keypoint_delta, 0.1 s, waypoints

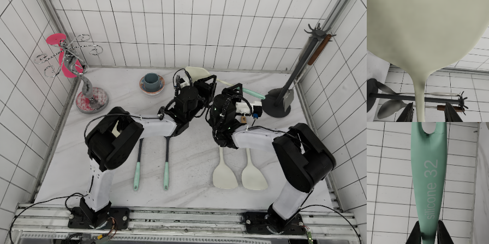R 221 622 549, 53 1 85, 8 99 -6, 14. L 128 621 580, 57 -1 82, -9 -99 6, 32. Camera 850, 2 84 54, 100 -2 0

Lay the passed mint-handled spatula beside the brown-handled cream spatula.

R501500500500512499499485501 L511504511500512502496504502
